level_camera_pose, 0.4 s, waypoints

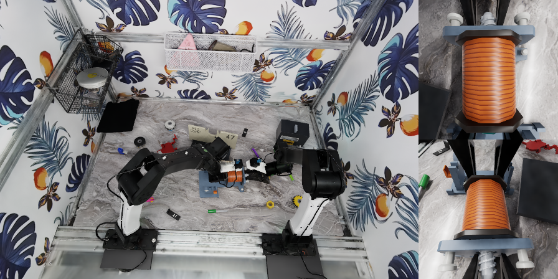R 188 894 417, -85 53 -3, -4 0 100, 24. L 80 883 406, 44 90 3, 7 0 -100, 26. Camera 936, 2 83 56, 100 -2 0
R547724354415553497496500600024 L520721352544590503507500400026

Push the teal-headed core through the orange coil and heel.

R538723353414550494494501600023 L511721350544590503507500400012
